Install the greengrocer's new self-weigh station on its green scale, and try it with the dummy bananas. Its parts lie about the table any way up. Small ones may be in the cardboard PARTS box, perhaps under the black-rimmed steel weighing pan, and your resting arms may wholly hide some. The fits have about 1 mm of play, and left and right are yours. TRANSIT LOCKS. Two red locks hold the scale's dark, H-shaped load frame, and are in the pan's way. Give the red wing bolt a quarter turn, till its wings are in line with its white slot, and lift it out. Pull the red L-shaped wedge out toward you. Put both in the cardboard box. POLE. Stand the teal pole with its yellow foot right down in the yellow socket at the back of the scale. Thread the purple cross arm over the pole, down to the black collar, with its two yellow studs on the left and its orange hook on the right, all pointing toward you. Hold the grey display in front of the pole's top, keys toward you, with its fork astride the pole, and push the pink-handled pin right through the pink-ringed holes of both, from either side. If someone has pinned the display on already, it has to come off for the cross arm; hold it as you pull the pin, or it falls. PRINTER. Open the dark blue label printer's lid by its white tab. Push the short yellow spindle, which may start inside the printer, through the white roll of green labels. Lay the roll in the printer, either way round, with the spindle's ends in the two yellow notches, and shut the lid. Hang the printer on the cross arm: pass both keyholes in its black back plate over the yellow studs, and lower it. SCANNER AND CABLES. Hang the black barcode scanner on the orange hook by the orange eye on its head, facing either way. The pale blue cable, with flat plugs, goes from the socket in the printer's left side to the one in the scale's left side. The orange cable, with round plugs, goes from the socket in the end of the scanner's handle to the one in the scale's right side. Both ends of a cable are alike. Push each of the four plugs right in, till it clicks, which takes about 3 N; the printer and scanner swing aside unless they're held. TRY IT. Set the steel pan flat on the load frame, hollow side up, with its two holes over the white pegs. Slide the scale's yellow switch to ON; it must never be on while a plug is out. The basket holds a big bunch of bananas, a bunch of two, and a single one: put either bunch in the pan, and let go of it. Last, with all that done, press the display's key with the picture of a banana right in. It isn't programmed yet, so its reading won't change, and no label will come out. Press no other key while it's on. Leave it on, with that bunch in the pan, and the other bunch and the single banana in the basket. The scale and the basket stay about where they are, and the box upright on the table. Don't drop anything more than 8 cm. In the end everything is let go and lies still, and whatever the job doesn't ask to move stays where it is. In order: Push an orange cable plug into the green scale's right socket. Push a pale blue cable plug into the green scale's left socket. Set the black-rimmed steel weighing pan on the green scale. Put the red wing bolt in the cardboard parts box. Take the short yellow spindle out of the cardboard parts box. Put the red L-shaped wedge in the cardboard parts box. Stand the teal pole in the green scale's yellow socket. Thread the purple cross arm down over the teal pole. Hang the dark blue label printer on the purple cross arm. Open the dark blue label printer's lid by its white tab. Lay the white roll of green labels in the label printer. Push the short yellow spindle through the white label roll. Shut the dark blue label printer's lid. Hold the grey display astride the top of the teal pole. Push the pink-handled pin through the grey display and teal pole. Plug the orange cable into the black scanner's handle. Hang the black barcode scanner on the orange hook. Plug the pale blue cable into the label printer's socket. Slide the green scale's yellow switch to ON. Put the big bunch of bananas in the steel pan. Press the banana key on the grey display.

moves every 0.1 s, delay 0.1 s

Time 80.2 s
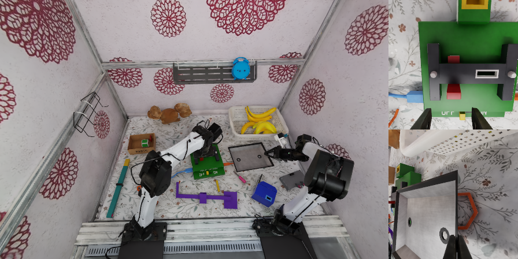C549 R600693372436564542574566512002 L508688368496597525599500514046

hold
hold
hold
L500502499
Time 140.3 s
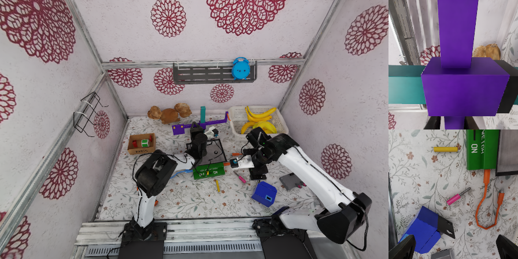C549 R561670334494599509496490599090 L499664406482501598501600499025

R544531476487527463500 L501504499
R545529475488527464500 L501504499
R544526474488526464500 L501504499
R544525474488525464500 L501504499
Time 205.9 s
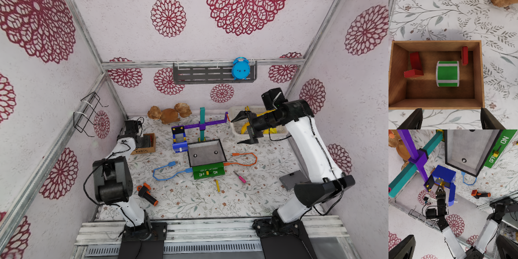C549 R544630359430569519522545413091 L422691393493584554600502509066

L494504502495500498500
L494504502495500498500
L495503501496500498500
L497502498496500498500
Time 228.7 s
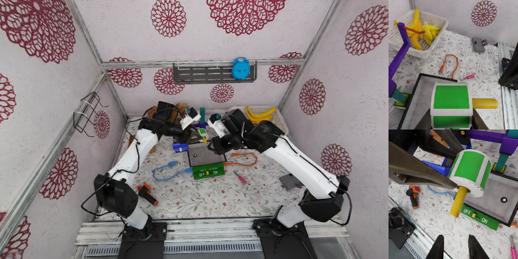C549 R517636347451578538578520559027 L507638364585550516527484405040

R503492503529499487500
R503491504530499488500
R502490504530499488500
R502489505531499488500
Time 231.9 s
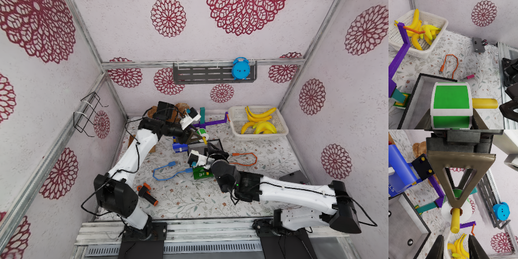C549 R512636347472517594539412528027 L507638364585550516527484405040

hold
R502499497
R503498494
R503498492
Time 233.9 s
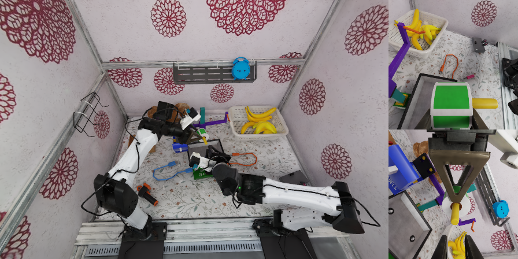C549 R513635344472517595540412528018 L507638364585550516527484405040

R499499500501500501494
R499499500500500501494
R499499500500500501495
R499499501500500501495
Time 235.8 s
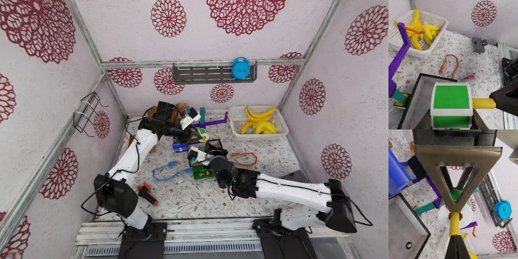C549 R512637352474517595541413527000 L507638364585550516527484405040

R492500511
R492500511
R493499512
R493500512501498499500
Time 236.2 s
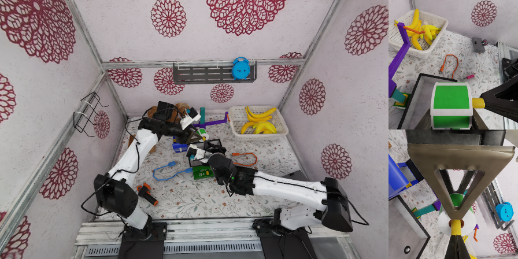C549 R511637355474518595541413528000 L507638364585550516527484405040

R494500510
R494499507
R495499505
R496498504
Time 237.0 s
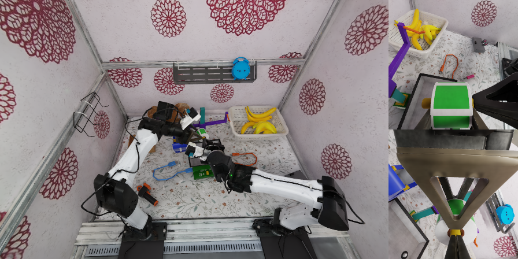C549 R509637357473517595540413527000 L507638364585550516527484405040

hold
hold
hold
hold
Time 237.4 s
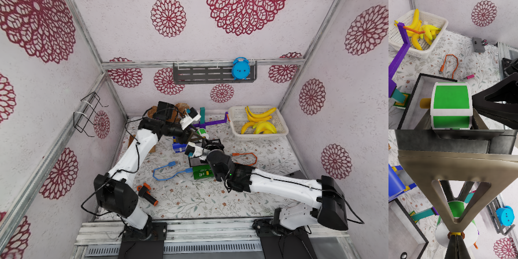C549 R509637358472517594540412528000 L507638364585550516527484405040

hold
R501500497
R502499494
R502499494
R503499495
R504499496
R504499496
R504499496
R504499496
R504499496
R503500496
R503500497
R503502499
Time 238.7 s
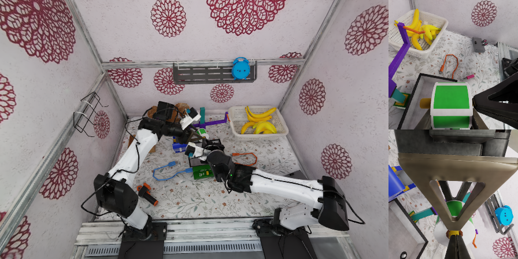C549 R509636357472516595540412527000 L507638364585550516527484405040

R502504500
R501505500
R501504500
R500503500
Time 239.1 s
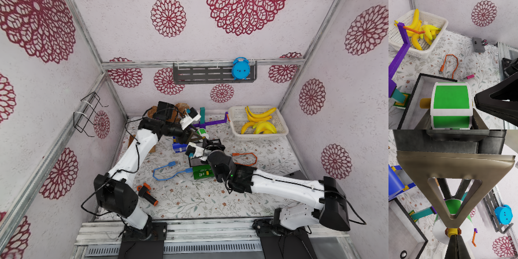C549 R510637356473517595540412527000 L507638364585550516527484405040

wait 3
R501500497
R501499495
R501499494
R501498496
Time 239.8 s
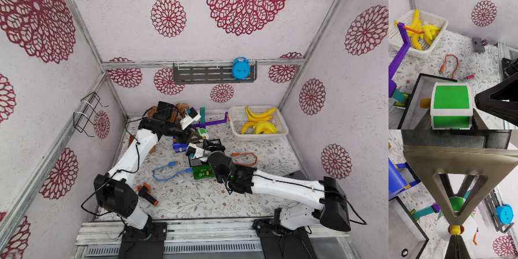C549 R510637355472517595540412527000 L507638364585550516527484405040

R501499498
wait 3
R501500497
R502499494
R502499494
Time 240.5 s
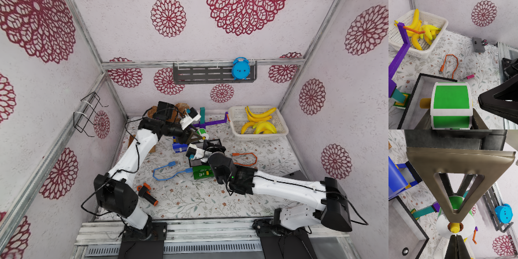C549 R510637354473517595540412527000 L507638364585550516527484405040

R501498496
hold
hold
hold
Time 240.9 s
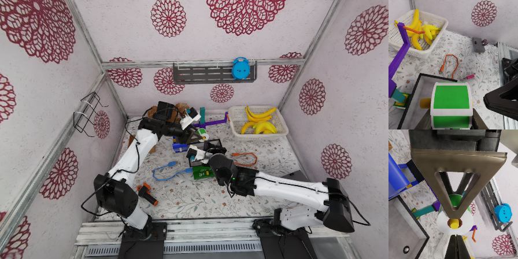C549 R511636353473517595540412527000 L507638364585550516527484405040

R499501504500500500522
R498502508500500500522
R498502510500500500513
R496503511
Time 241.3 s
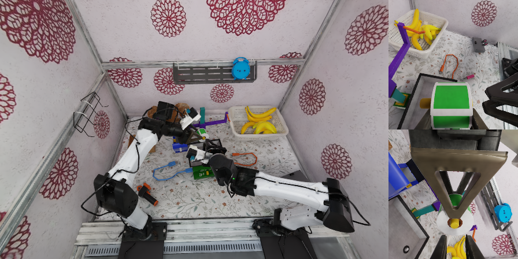C549 R511636354473517595540412527021 L507638364585550516527484405040

R495503512
R492504512
R491504513
R491502512
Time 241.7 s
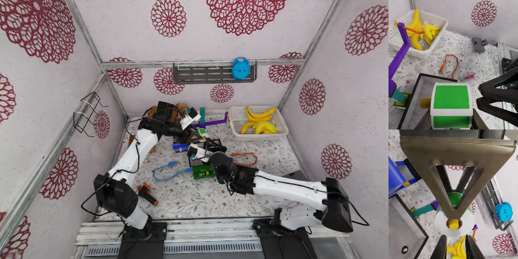C549 R511637356474518595540413527021 L507638364585550516527484405040

R492500510
R492498507
R492497506
R493497506
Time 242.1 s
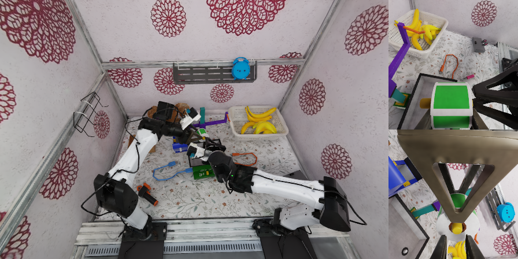C549 R511638357474518595540413528021 L507638364585550516527484405040

R493498506
R494497505
R496495502
R498494501
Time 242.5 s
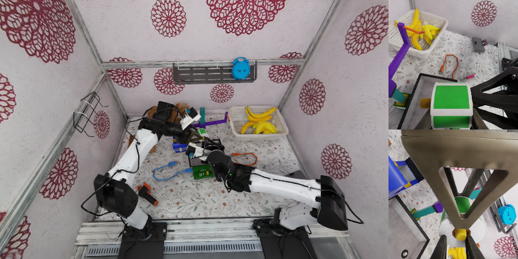C549 R509639358473518594539412528021 L507638364585550516527484405040

R499496500
R500498500
hold
hold
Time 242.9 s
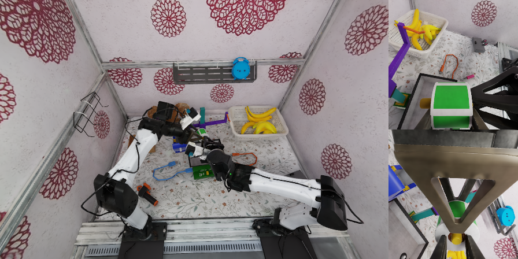C549 R509638358472517594540413527021 L507638364585550516527484405040

hold
R501501500500500500495
R501501500500500500495
R501500500500500500494
R501501500500500500494
R501501500500500500494
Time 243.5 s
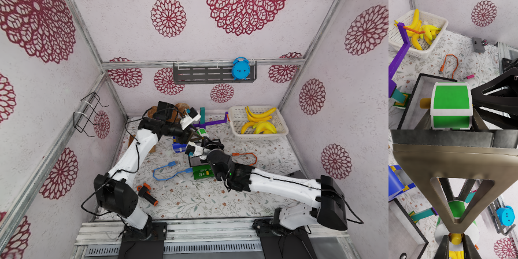C549 R509638358472517595540413527013 L507638364585550516527484405040

R501501500500500500495
R500501500500500500495
R500501499500500500495
R500501500500500500495
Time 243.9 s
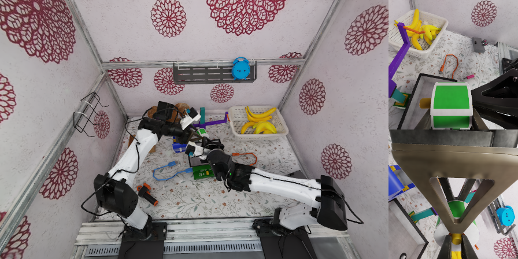C549 R509638358472517595540413527011 L507638364585550516527484405040

R501501498500500500507
R501500496
R502500495
R502500493
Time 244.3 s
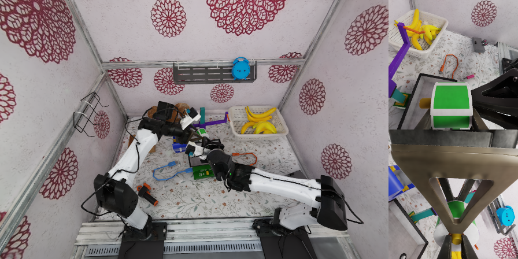C549 R509638358472517595540413527011 L507638364585550516527484405040

R503500494
R504500495
R504500495
R504500495
R503500496
R503501498
R502501500
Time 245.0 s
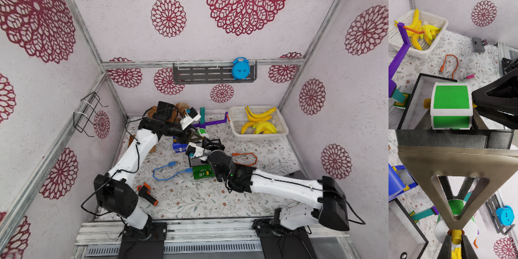C549 R510637357472516594540413527011 L507638364585550516527484405040

R502501500
R502501501
R502501501
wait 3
R501501500500501499514
R501501500500501499513
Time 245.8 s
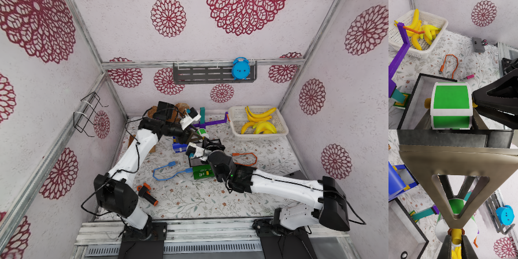C549 R510637357472517595540413527015 L507638364585550515526484405040

R500500500500500500508
R498500500
R497500500
R497500499
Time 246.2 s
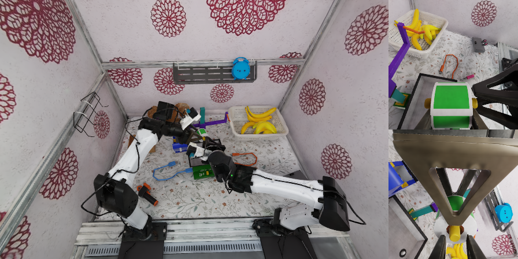C549 R511638357474517595540412526023 L507638364585550515526484405040

R500498489
R503496478
R506495470
R509494467500499501500
R509499480 L496497504504494505490
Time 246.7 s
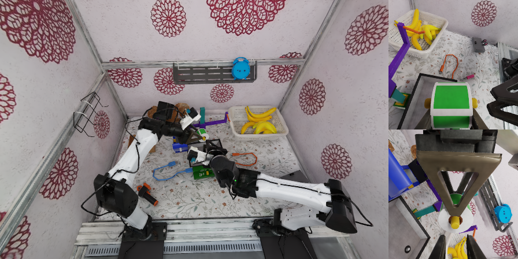C549 R511635349470515594541413528023 L507638364585550515526484405040

R507503492 L491495507509487509490
R504506500499502498500 L485491510510479514490
R501507501499502497500 L482486511510475515490
R501506501 L478486516504469516490
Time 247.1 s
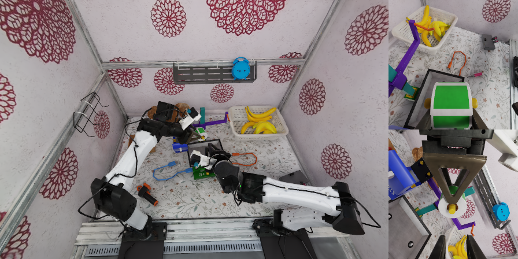C549 R513634346470516594542413528023 L505636365577557529539494408039

R501505501 L474488521499464517490
R500504501 L471489522493460517490
R499503501 L469495522489458516490
R498503501 L467512522484456515490
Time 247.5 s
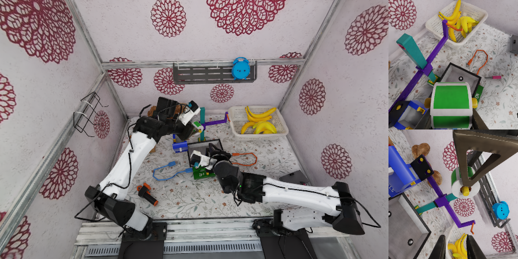C549 R514635346471516594541413527023 L500628370557565551566501425040

R498502501 L464527520480455515490
R498502501 L463541518479455514490
L463547516480455512490
L463552515481455510490
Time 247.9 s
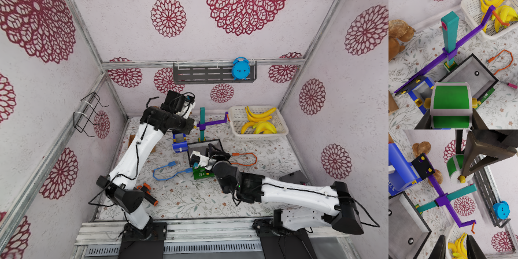C549 R513636347472517594540413527023 L492636376528580553590497456040

L464552515482456507490
L467550516485459505490
L470548516487462502490
L472545516491468502490
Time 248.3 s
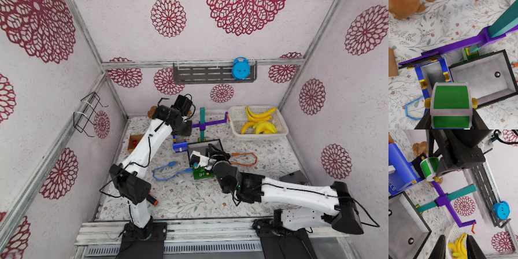C549 R513636347472517594540413528023 L485651379508589544600495492040

L475546515492474502490
L482534512496483503490
L488521511499490503490
L491510509501494504490
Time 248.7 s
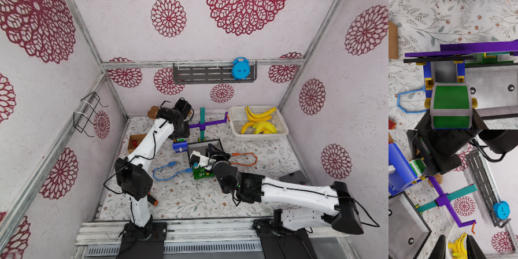C549 R513636347472517594540413528023 L481661381502593538599494510040

L491507508501495504490
L490508506500496505490
L490508506500496505490
L491508505500497505490
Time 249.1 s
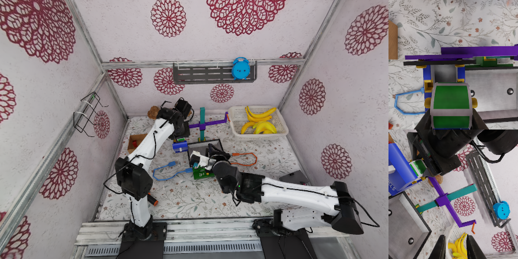C549 R513636347472517594540413528023 L481661382500592539599494513040

L493507503499498504490
L496505501
L498502500
hold
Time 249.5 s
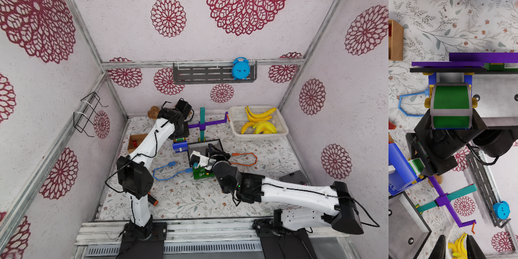C549 R513636347472517594540413528023 L479663383497592539599498514040

hold
hold
hold
hold
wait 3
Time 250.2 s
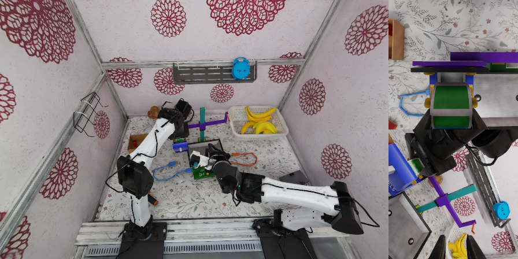C549 R513636347472517594540413527023 L479663383496592538599498515040

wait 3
L501503501
L500507502
L500510502
L500510502
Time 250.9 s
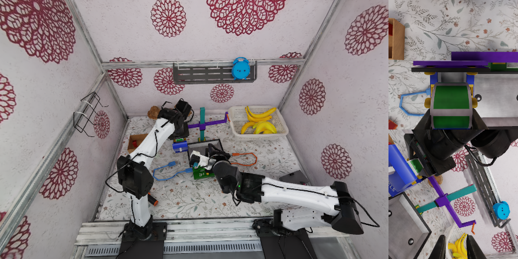C549 R513636347472517594540413527023 L478663383496592538599498515040

L501509502
L502507502
L502509502
L502509501
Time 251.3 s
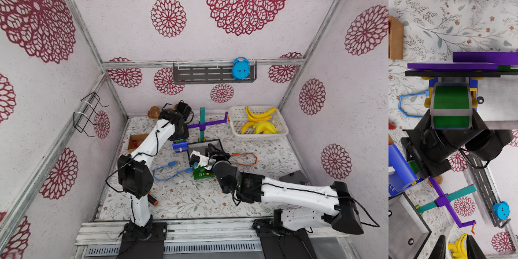C549 R513636347472517594540413527023 L478667383495593537599499515040

L502505501
L502501501502500498490
L502498501503500498490
L502498500
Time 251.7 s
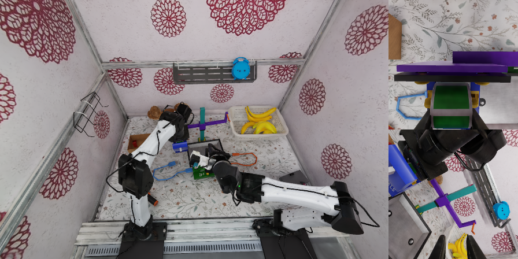C549 R513636347472517594540413527023 L478669383495593537599499515040

hold
L501497499
L501495499
L501493499
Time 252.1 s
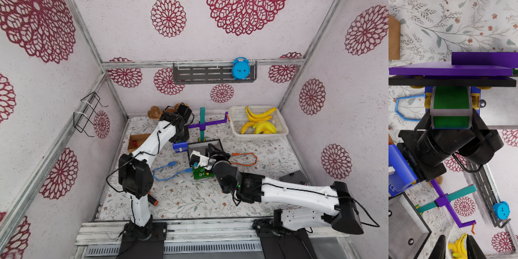C549 R513636347472517594540413527023 L478670384495593537599499515040

L501493499
L501496499
hold
L501502499
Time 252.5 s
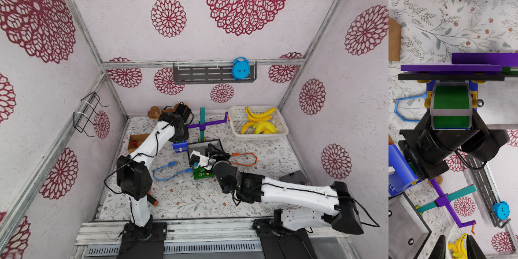C549 R513636347472517594540413527023 L478668384497592540599497515040

L501502499
L501502500
L501502500
L501505500
L501508500
L502510500
L502510501
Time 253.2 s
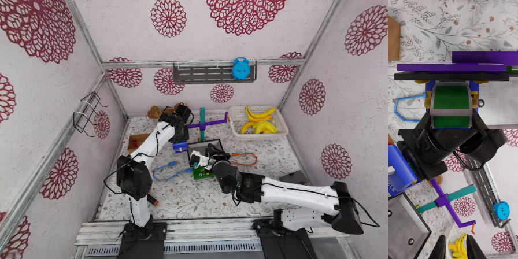C549 R513636347472517594540413527023 L478670383496592538599498515040

L503508502
L503508502
L502506501
L502502501
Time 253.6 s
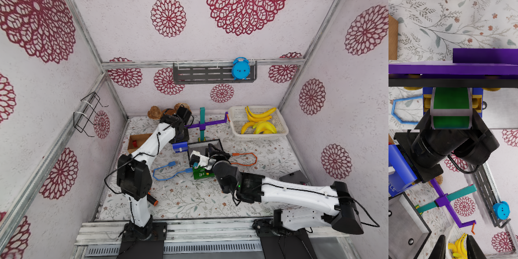C549 R513636347472517594540413527023 L478673383496592538599498515040

L502499501
L502499501
hold
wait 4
R518515506495508506540 L499500500500500500516
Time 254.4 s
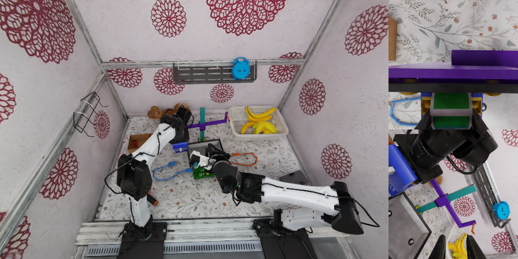C549 R513636347472517594540413527023 L478673384497592539599497516040

R536529512489515512540 L499500500500500500516
R553543514485523517540 L499499500500500500514
R567552514483528518529 L499498499
R573551508485531520519 L499491497
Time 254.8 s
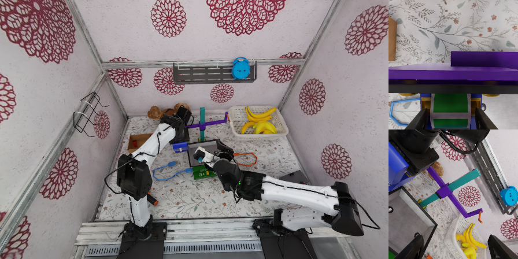C549 R521642351481523596553421529079 L479673384497592539599497516054

R576548504487533521505 L499484495
R578545498490535521500 L499469491502500501500
R580543495492536520500 L500456487505500501500
R582541490495537519500 L500444481511499502500
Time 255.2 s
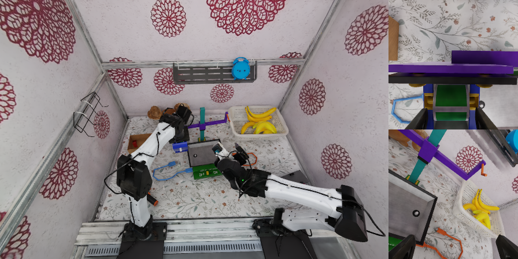C549 R540654354504534594576438519090 L479669383497592540599497515054

R583539487498538518500 L498437476516498504500
R582539487501539517500 L496432474523497506500
R581539488503539516500 L495430476527496507500
R579541489504540514500 L493433478530495507500
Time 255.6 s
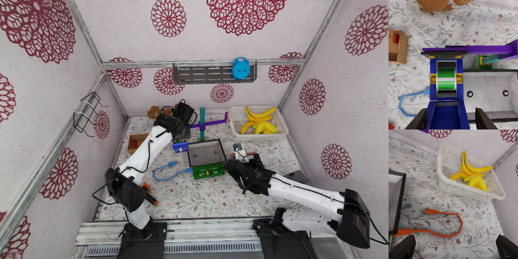C549 R563666353529542586589455491090 L482649376498583556599494513054

R577541490506539514500 L492439481530494508500
R573541488507538513500 L492458486528493508500
R571544485508538511500 L494471490527493507500
R566542480509537511500 L495495493525493507500
